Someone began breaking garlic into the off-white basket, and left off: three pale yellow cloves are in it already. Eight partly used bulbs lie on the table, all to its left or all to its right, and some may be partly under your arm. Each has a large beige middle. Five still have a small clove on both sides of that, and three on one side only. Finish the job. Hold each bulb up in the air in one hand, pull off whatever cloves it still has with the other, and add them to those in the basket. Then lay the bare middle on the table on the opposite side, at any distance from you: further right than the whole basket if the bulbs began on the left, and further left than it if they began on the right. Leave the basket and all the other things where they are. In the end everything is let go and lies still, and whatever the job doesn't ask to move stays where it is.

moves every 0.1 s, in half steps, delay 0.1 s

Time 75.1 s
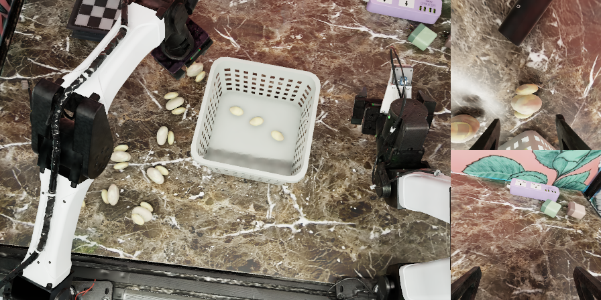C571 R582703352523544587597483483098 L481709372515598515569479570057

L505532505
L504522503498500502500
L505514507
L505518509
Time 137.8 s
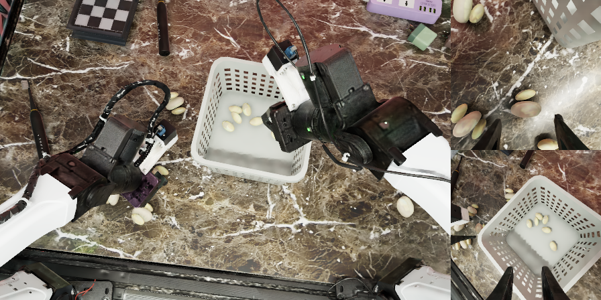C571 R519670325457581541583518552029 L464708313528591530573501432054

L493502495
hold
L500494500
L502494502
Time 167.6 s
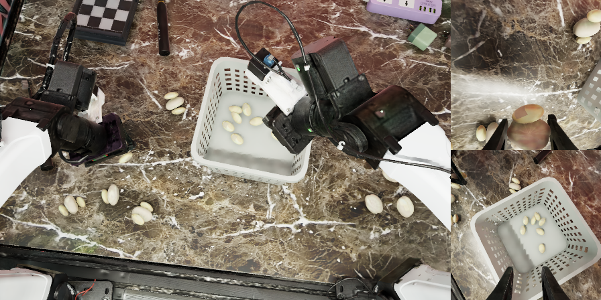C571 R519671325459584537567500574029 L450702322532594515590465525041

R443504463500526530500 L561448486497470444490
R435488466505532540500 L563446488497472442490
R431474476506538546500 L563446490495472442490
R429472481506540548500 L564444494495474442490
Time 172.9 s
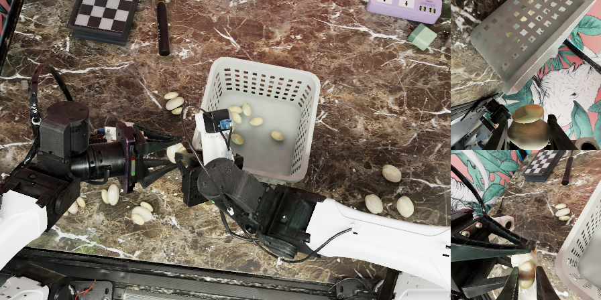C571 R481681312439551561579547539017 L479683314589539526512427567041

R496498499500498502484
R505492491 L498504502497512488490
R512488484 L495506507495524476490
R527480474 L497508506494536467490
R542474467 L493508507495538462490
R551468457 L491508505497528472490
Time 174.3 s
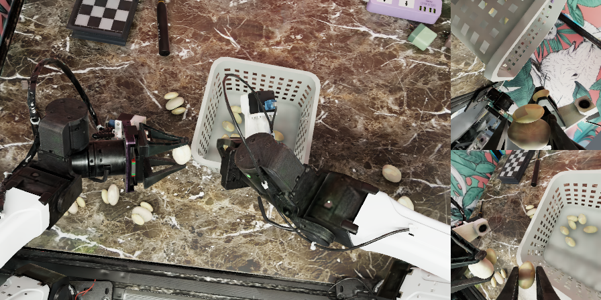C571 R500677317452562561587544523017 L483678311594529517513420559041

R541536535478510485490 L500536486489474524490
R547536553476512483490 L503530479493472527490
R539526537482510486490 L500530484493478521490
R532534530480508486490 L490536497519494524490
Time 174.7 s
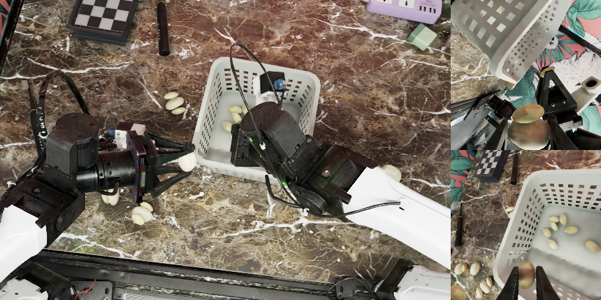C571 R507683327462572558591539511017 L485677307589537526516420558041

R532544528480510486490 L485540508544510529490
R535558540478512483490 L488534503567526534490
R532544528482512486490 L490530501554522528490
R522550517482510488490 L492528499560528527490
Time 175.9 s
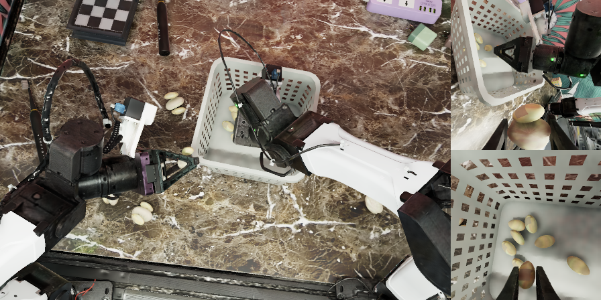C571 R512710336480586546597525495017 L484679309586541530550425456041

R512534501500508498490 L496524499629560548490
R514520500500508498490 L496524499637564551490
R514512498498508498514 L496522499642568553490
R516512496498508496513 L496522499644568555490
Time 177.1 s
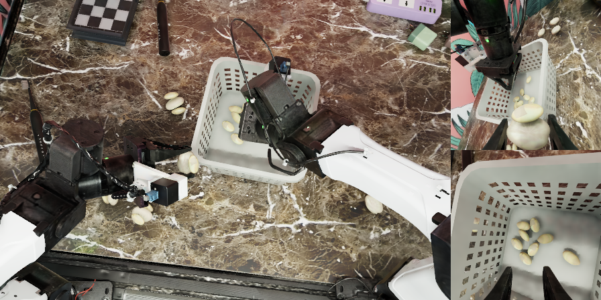C571 R513697335474583549595531498032 L484678309586541530498561421041

R476422440501476512500 L496522497
R463424430504474514500 L498518496
R456432425504474514500 L500510498
R456442421506474513500
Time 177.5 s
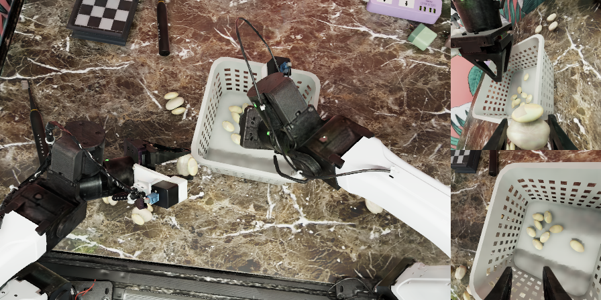C571 R510687328464580548593536509032 L484681309585543529497561420041

R458452419506476513500
R460462418506478513500
R462468418504480514500
R462468422506482515500
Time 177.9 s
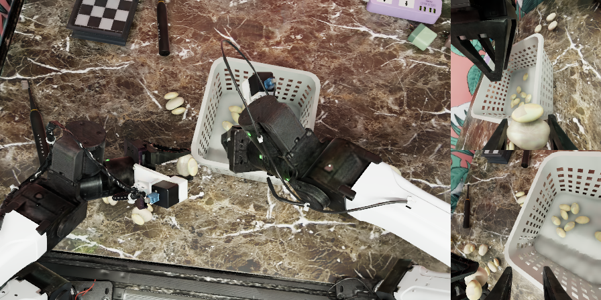C571 R502679317452575546588542523032 L484681309585543529497560420041

R463466428506484517500
R476474453506492513500
R481474462506494513500
R484478468508494513500
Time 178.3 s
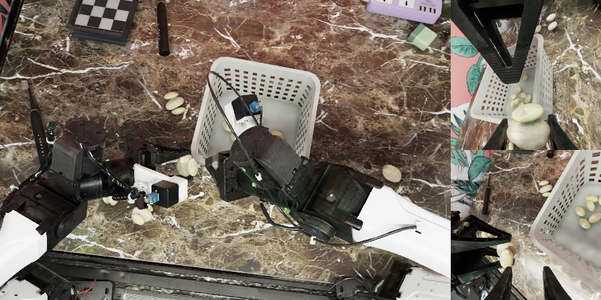C571 R495676307443570543582546533032 L484681309585543529497560420041

R483478462508490513500
R486476466508490513500
R489476477505494511500
R491486489505498507500
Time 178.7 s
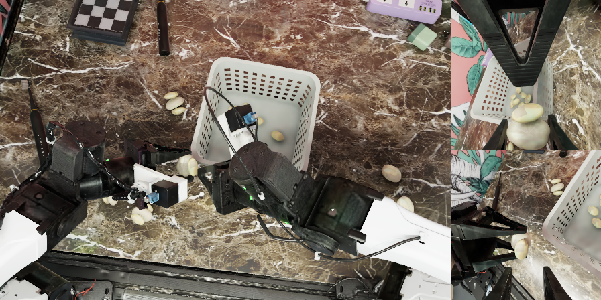C571 R493674302438566542578549539032 L484681309586543529497560420041

R491494495
R490502499
R490508501
R488514501
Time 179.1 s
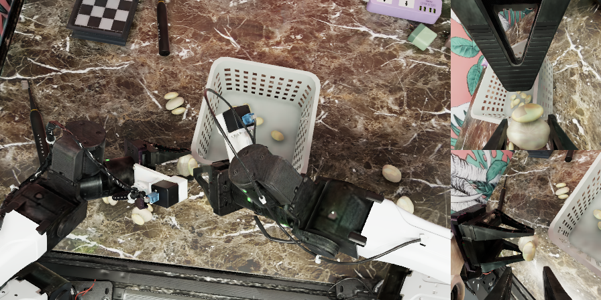C571 R491673303436563543577550540032 L484681309586543529497560420041

R490514501
R494510499
R498506496
R501504496
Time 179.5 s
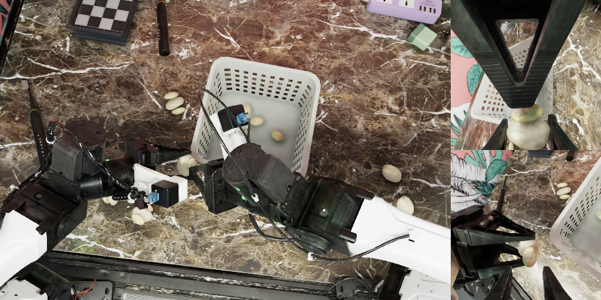C571 R489675303436563543577550540032 L484681309586543529497560420041

R501504496
R501504496
R501500496
R501500496
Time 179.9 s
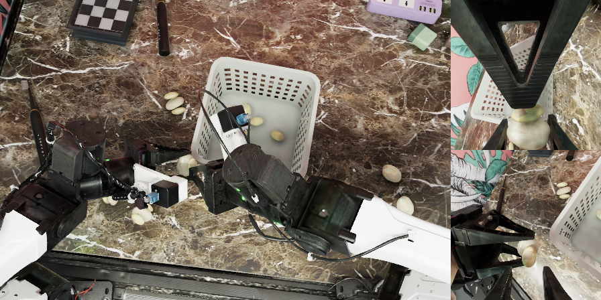C571 R489675303436564543577550540032 L484681309586543529497560420041

hold
hold
hold
hold
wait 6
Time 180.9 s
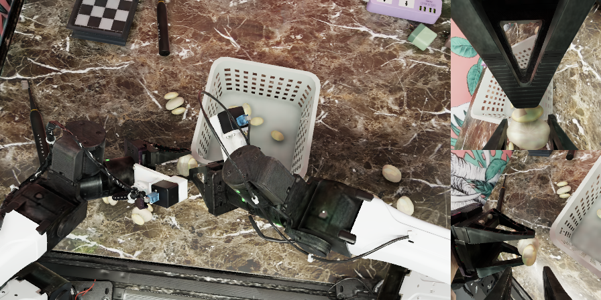C571 R489675303436564543577550540032 L484681309586543529497560420041

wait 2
R493508507498502500500
R487516512498504500500
R484520514498506500500
R482522516498506500500
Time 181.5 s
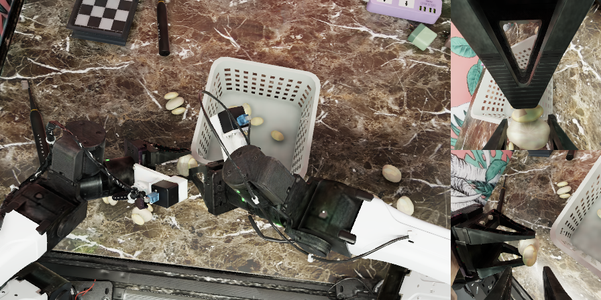C571 R489676303436564543577551539032 L484681309586543529497560420041

R482520516498506500500
R482516516498506502500
R482514516498506502500
R482514516500506502500
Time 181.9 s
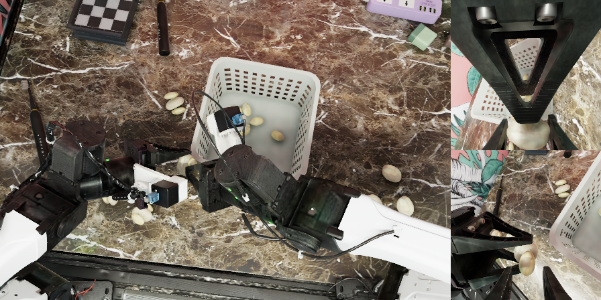C571 R487678305437564544578551536032 L484681309586543529497560420041

R484512514
R485508512
R489504509
R491504507
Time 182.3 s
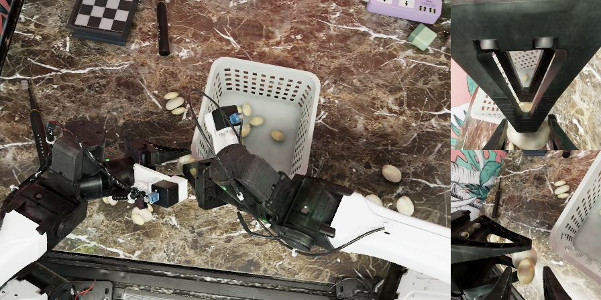C571 R486679306438564545578551535032 L484681309586543529497560420041

R491504507
R491506505
R493504505
R495498505
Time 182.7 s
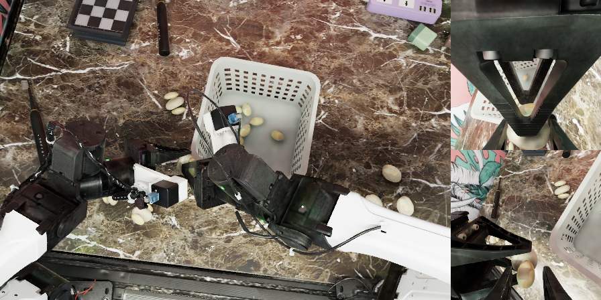C571 R486680306438564545579551535032 L484681309586543529497560420041

R496494502
R496494502
R498496502
R498496502
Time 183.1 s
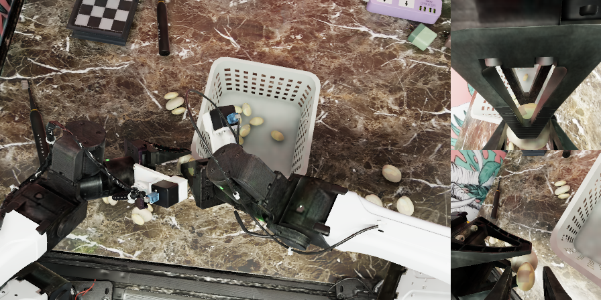C571 R485681307438564546579551535032 L484681309586543529497560420041

R498496500
R498496500
R498496500
R498496500
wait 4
R500500500498500500469
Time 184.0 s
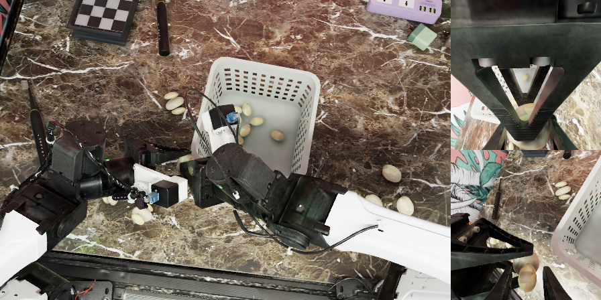C571 R485680307438564546578551535032 L484681309586543529497560420041

R500500500498500500469
R500498500500500502485
R498498498498498502485
R498498498498498502485
R507492493 L498504502500508486490
R515484488 L497506504501518474490
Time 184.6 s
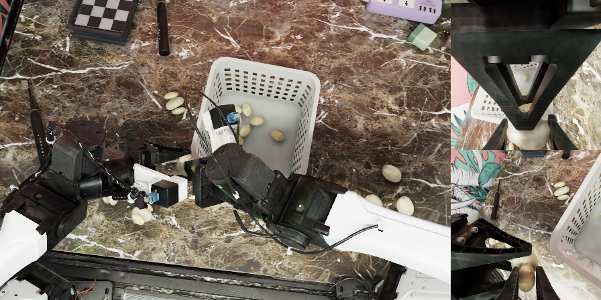C571 R485680307439564546579551534017 L484681309586543528497560420041

R528474480 L495510505499528462490
R541464473 L493510507501530458490
R552456465 L491510505500520470490
R556462463 L497496494503518477490
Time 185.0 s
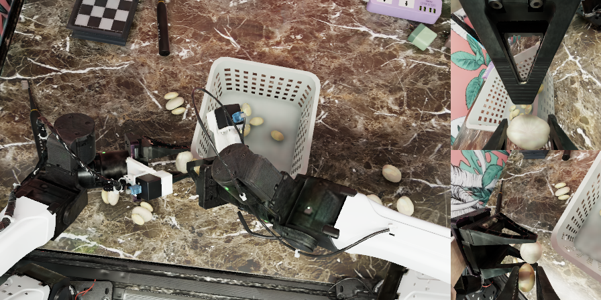C571 R487676305437562546577554534017 L482685312594528519499557418041

R564492492502508482490 L508472487510516483490
R573514521502516469490 L506478487506512487490
R573530551503520463490 L503494490499506494490
R569534572506520465490 L501502492
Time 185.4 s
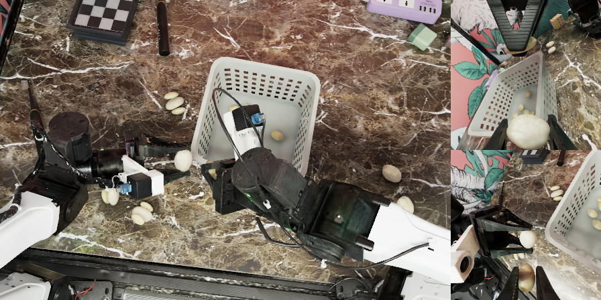C571 R495671305441564549581550532017 L483682311597519513499561421041

R565540583508520465490 L501506494
R549536556506512471490 L500506496
R545532555507510473490 L516508486492494503490
R544526563507510473490 L535510473487488506490
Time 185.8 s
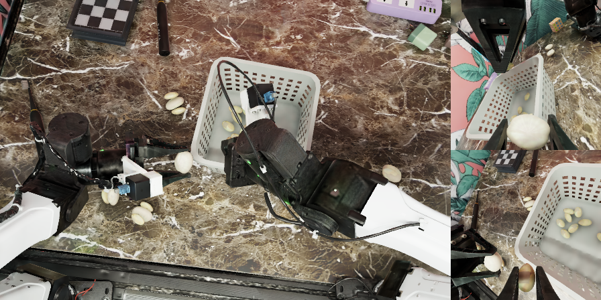C571 R501675315453569554588540525017 L483683310597519512499560420041

R550532580506514471490 L548510468485482508490
R542526559505510475490 L533500488491480505490
R541528555505510475490 L536498496491472505490
R542526561507510475490 L547504492489468505490
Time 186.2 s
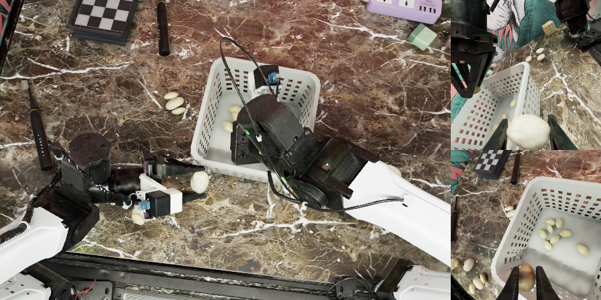C571 R506680325464573558593530520017 L490685303596524513499552415041

R548532577509514473490 L563506474487468506490
R542526561507512477490 L545500490492470503490
R537532556507512477490 L541498505492464503490
R533536558509512477490 L547500506492460503490
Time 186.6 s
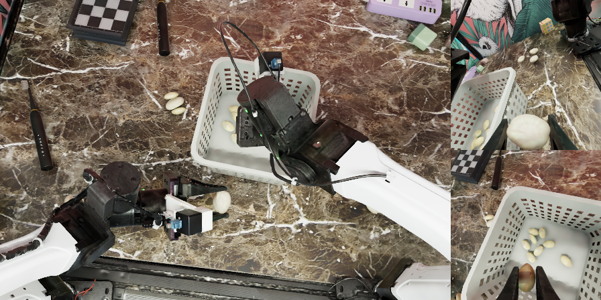C571 R511684334474575561597521515017 L499688295595529515500546411041

R539548568509514475490 L565504490488462503490
R537542554507512477490 L551498504492466501490
R532546544507512477490 L553488520496462497490
R525552539509514479490 L563482522497460494490
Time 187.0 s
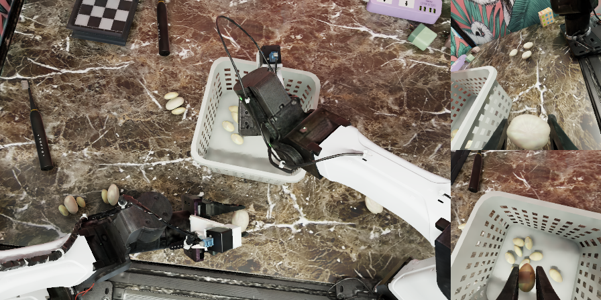C571 R515692342485576563599512510017 L507694288591537520505538408041

R526568543509516475490 L582488508493462495490
R524558533507514479490 L564482510497468492490
R525554523506510483490 L561484521497464490490
R523550519509508489490 L565490520495462491490
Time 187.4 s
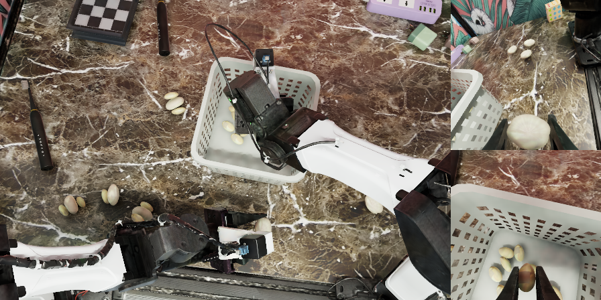C571 R515702347495576565600503505017 L517697285587541527513534407041

R522564515507506489490 L582498514493462491490
R525564507501506488490 L566490510495470491490
R528558501499504488490 L562490514495468491490
R527540503501504490490 L566494514493468491490
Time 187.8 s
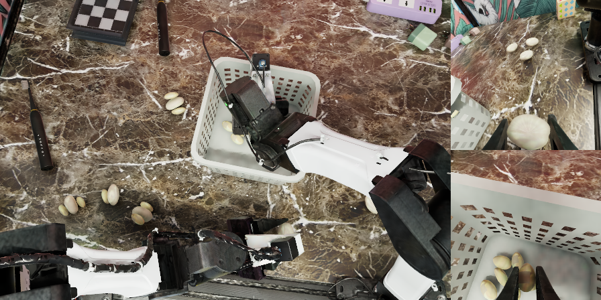C571 R515709349496574567600502503017 L528701283583543535524529407041

R527540503501504492490 L582508510491466493490
R528540499499504490490 L559510507494472497490
R532536494497504488490 L556514515494470499490
R531528492497504488490 L560514525492468501490
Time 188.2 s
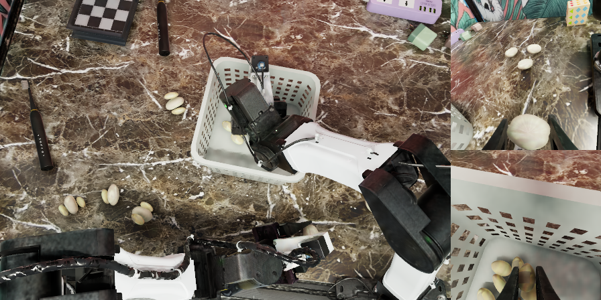C571 R514711350496573568600503503017 L539703283580543541534523409041

R531524492497502488490 L578518529492466499490
R531524492497502488490 L553514522494472501490
R531524492497504488514 L543512535494472503490
R527522493497504488514 L541508553493470505490
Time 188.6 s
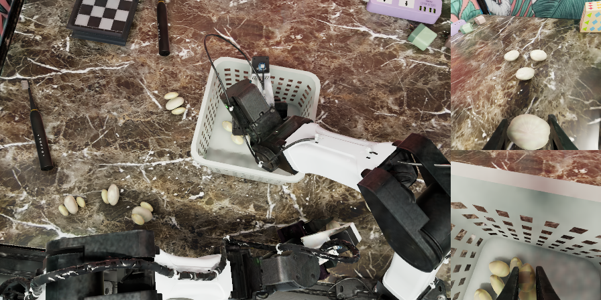C571 R515712350497573568600502503017 L550707285576545547545517412041

R518514496499502492511 L557504569492468503490
R509508495 L538504560494474503490
R505488495 L523506570495472505490
R500466496 L516506579495470507490
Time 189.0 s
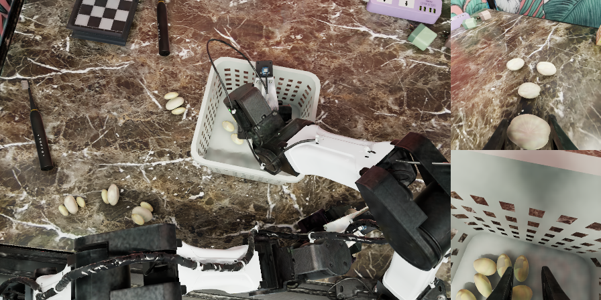C571 R518714349500574567600498502029 L559707292571547552553512416041

R499448494 L528498591493468505490
R496444497 L518496576497474504490
R490418497503496508500 L511498575495474507490
R486402498501494510500 L513504575495472507490
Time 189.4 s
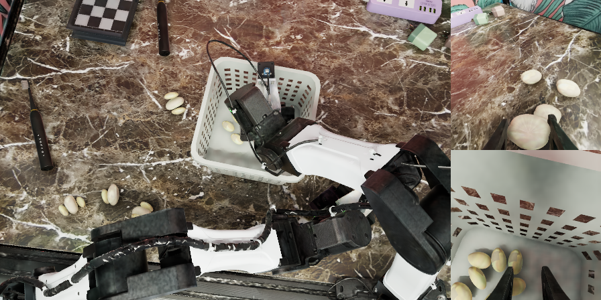C571 R520713348503576565600495502029 L564706303566549557563507422041

R487392492499492510500 L523502586495470507490
R485410494499492510500 L511502573497474506490
R490416481495488511500 L505512576495472507490
R492420469489484511500 L510518577495470507490
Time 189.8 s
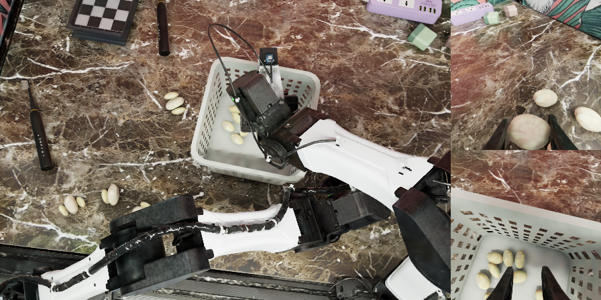C571 R519701348500575566600497503029 L569705314560551561570503429041

R491410463488480514500 L519522584495468507490
R489394457490478515500 L507538570495468507490
R489394447490478517500 L490552548495468509490
R491410443488478516500 L483556528497472508490
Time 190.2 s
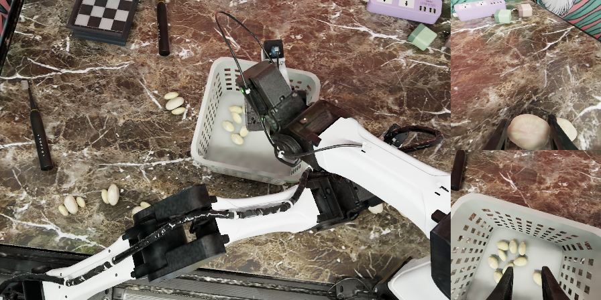C571 R519690343492578563599501510029 L574708324554553565578498438041

R492422436488478514500 L484546516499478510490
R492434436487478512500 L485528512503484508490
R490440439489480511500 L487512512505488507490
R491442445492482513500 L491502511507490505490
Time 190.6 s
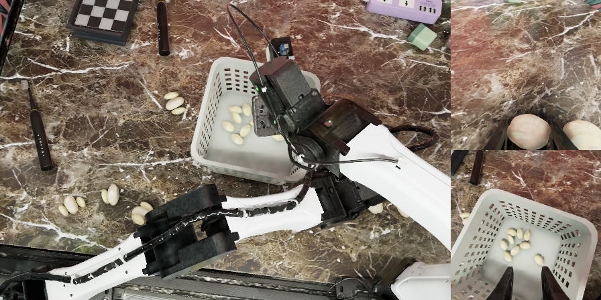C571 R520681336485580558598506517029 L572717325547558567582498443041

R489450459494486513500 L491500511507492505490
R485454464494486513500 L493502509507492507490
R484456466496484513500 L493502509507492507490
R484456468496484513500 L493504509507492507490
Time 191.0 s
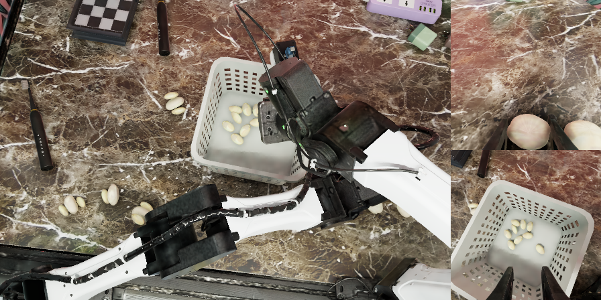C571 R521678331481583553597509522029 L572717326547558567583498444041

R486452469498486514500 L493504509507492507490
R486452471498486514500 L493502509507494505490
R487452473500486514500 L493500509507494505490
R487452473500486514500 L493500509509494505490
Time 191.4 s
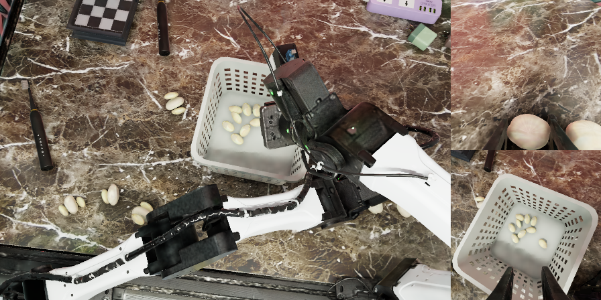C571 R521676328477583550596511525029 L572718326546558567583498444041

R485456478500490514500 L495500507509494505490
R486458482501492512500 L493500509507494505515
R486462486501492512500 L493500509507494505515
R487464490501494512500 L497500506504496503514
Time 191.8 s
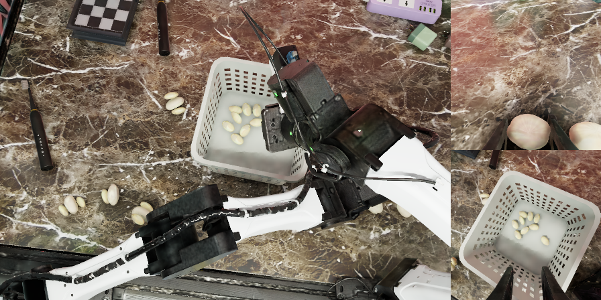C571 R521675326475584549595513528029 L572718326544557569584500446053

R489462489503494512500 L498502502
R487462490503494512500 L498502502
R489466493503496510500
R494478497501498506500
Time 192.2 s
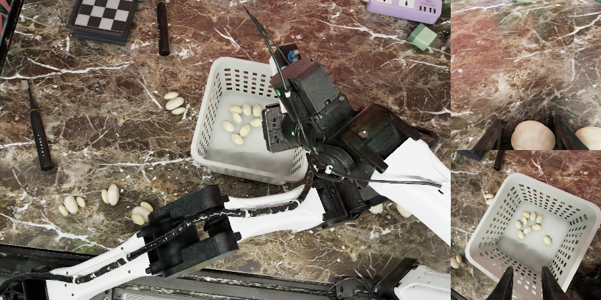C571 R520672326472582549594515529029 L571718327543557570585501447054

R496496497
R500506496
R500506498
R500506500
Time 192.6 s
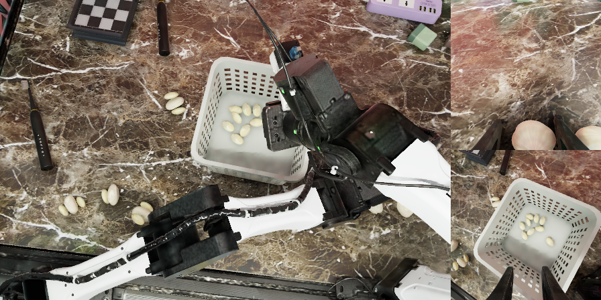C571 R519670325469582549594517530029 L571718327542557570585502447054

R500504500
R500504500
R500504500
R500504500
R500504500
R500504500
R500504500
R500504500
R500504500
hold
hold
R500504500
R500504500
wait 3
L495468495500500502500
L493436491499502504500
L474424471497502506500
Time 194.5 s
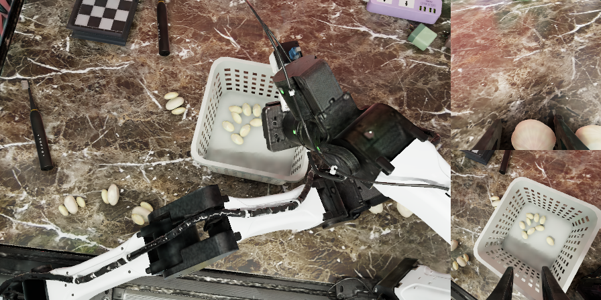C571 R519670325469582549594517530029 L571718327542558570585503447054

L464408452497504504500
L452396437497506504500
L449410428496506502500
L442434427494504503500
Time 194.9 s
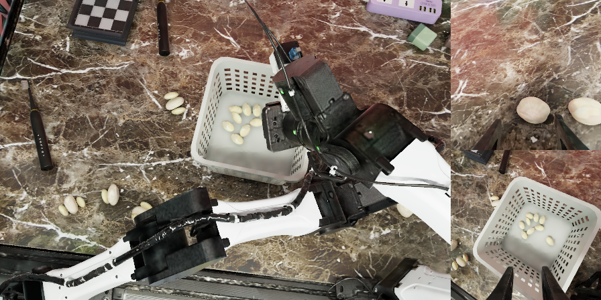C571 R519670325470582549594517530029 L565711320540563567583507444054

L435462428493502505500
L447476450495500505500
L447474450497500504500
L445468446496500502500
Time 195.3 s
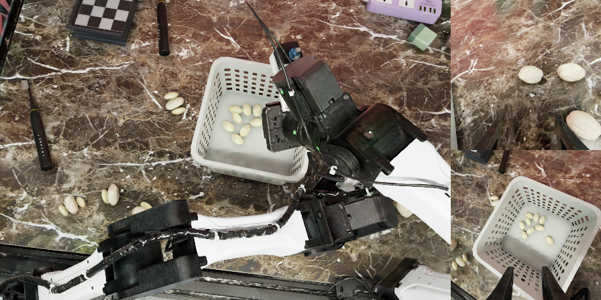C571 R519670325470582549594517530029 L558709309539567563580509441054

L432466436494502503500
L451458450
L446460454498500498500
L438466457496500500500
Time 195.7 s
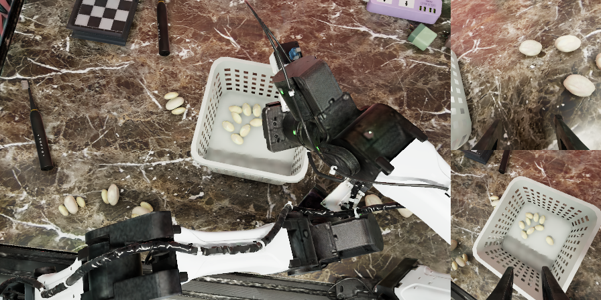C571 R519670325470582549594517530029 L550708300538570560578511438054

L419476450495500505500
L439472463
L434470470496500500500
L423474479496502502500
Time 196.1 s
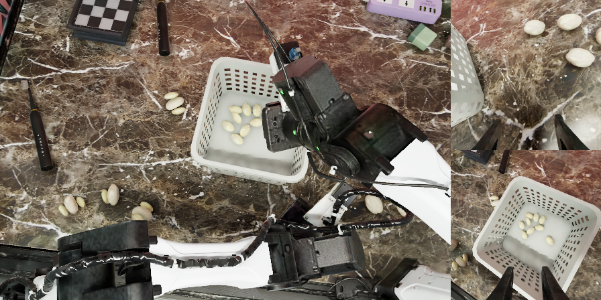C571 R519670325470582549594517530029 L541708294536573558577512437054

L403478478495504505500
L430474485
L431472495494502501500
L424478503494504503500
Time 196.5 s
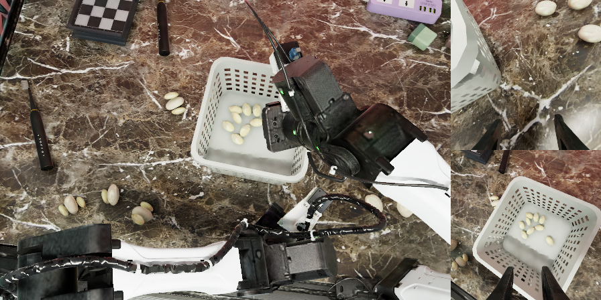C571 R519670325470582549594517530029 L530707291535575556575513435054

L402486508493506507500
L423484512497504504500
L427482513497506504500
L421488510495508507500
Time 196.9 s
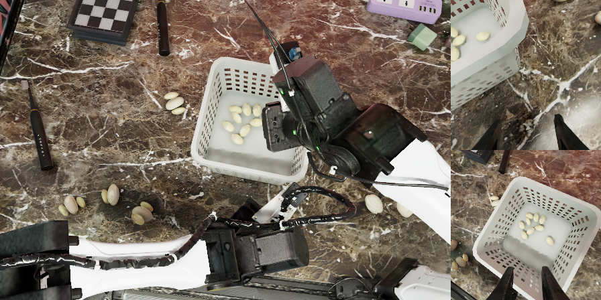C571 R519670325470582549594517530029 L519705292534578553574513434054

L401492512493508509500
L423488512495506507500
L425488509495508507500
L418494506495510507500
